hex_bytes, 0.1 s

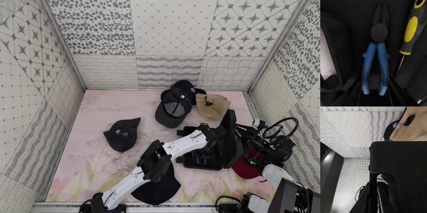R 350 663 418, -68 -1 73, -1 100 0, 18. L 226 863 363, 9 99 5, 100 -9 -2, 54. Camera 884, 1 78 63, 100 -1 0

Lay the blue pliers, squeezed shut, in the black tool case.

800800800800800800F8F7FA7F57FE8107FC80171A
